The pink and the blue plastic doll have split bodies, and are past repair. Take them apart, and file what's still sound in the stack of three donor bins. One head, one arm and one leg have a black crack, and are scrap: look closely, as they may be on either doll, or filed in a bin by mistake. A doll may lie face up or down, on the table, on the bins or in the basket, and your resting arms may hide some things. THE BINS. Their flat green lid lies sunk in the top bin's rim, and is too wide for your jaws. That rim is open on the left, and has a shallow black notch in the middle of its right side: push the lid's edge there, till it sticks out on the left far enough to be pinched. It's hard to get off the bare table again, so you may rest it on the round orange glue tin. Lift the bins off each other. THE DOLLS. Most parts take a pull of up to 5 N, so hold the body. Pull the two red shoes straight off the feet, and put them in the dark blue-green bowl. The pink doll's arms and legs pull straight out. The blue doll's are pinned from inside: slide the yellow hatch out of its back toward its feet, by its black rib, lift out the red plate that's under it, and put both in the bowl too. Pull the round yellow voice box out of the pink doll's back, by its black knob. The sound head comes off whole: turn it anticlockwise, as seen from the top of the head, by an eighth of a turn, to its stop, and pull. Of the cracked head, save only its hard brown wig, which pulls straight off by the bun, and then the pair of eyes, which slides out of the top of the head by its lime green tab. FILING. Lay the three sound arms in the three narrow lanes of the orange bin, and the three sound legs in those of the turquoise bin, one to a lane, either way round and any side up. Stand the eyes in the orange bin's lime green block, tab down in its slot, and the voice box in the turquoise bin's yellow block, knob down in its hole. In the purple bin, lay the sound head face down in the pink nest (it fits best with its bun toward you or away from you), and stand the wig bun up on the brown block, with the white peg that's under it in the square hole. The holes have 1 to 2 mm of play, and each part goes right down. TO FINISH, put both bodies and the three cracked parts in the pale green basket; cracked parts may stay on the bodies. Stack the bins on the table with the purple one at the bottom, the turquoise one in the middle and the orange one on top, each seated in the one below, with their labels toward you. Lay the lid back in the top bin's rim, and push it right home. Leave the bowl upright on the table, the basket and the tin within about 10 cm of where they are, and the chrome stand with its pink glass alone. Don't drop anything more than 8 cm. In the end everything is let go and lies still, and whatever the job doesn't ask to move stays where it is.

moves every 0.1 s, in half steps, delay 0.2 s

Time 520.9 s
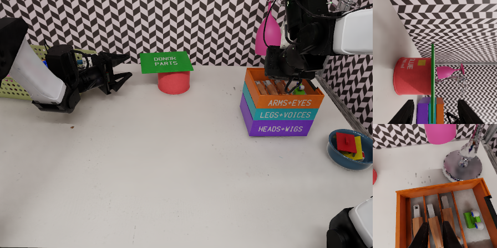C541 R558585396506567574600501491019 L460601428574501567501400500051

L504514496494502500500
L502514498494502500500
L500514498
L498510500
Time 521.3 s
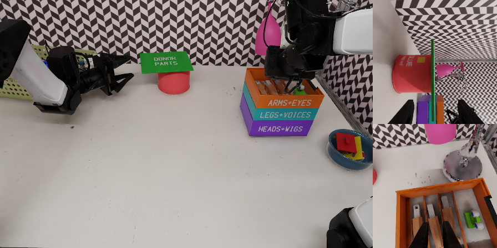C541 R558585396506567574600501491019 L462601427576500565500400500051

L494508504
L492506504
L494506504
L496506502
L498506502
L498506502
L498506502
L498504502
L498504502
L498504502
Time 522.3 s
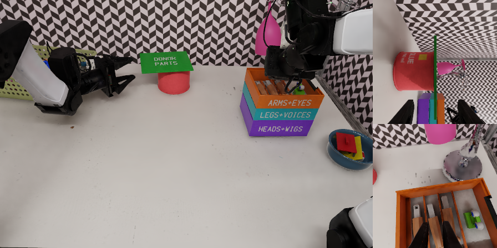C541 R558585396506567574600501491019 L463602426577501564501400501051

L502502502
L504498504494496500500
L510494508494496500500
L515488515
L517484525
L521482531
